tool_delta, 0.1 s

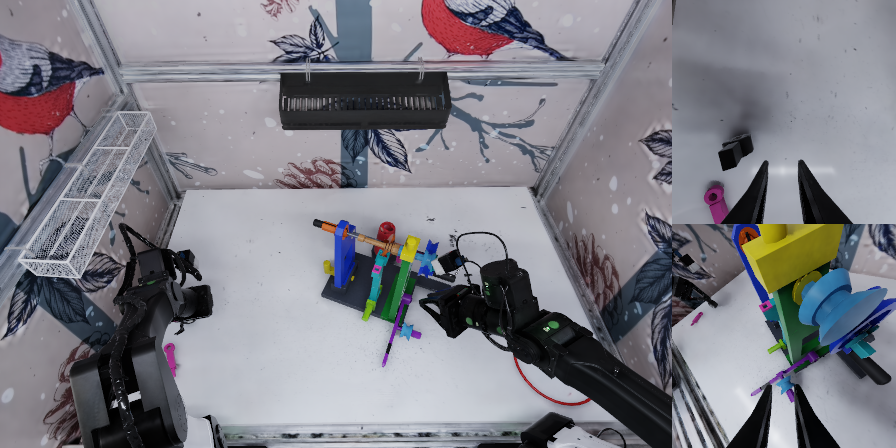R 184 693 385, -60 59 54, 76 21 61, 23. L -308 794 434, 8 89 45, 98 -15 11, 30. Camera 876, 0 76 65, 100 0 0

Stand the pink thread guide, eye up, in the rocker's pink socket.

R508497501502503498501 L432441474531474479501
